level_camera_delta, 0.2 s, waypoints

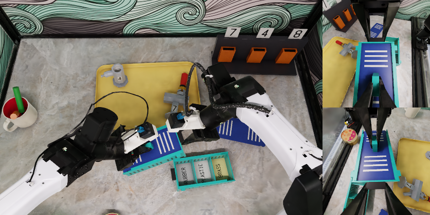R 64 727 258, -62 76 -20, -27 2 96, 36. L -39 731 226, 73 65 22, 30 -2 -95, 12. Camera 901, 0 90 43, 100 0 0

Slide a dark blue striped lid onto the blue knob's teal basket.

R509507504501500496464 L505489501502502496488
